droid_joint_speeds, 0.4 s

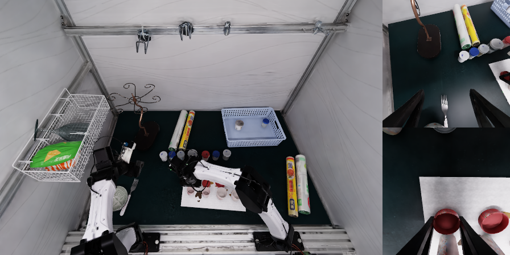R joints 58 129 101 -57 9 63, 258 67 18, 17 -1 -98, -9 -100 -1, 42. L joints 19 64 48 -36 26 30, 306 333 161, 66 -23 -72, -34 -94 0, 83. Camera -83 62 905, 62 0 -78, -1 -100 -1

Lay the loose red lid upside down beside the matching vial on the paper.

[0.00, 0.00, 0.00, 0.01, 0.00, 0.00, 0.66, 0.00, -0.01, -0.01, 0.01, 0.00, 0.00, 0.11]
